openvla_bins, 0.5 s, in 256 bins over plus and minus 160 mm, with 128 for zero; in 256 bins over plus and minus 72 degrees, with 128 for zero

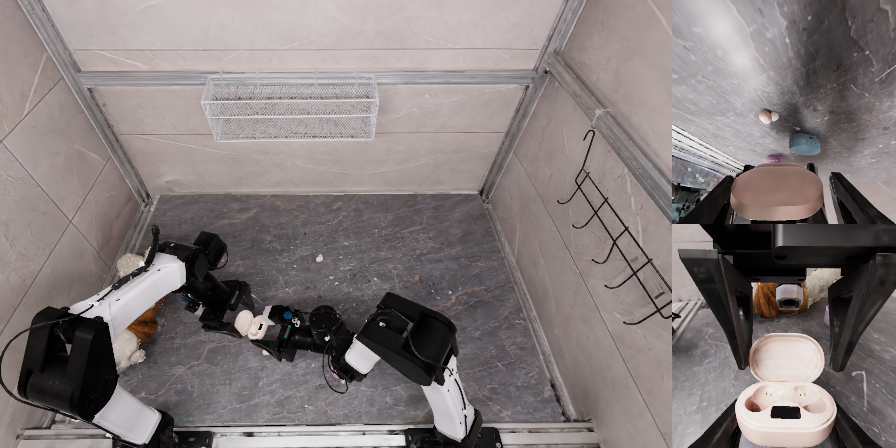R -174 248 842, -96 -7 28, 24 -74 63, 59. L -215 222 835, 44 66 61, 24 -74 63, 70. Camera 891, 0 -64 -77

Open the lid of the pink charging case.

128 128 128 128 128 128 150 128 128 128 128 128 128 156
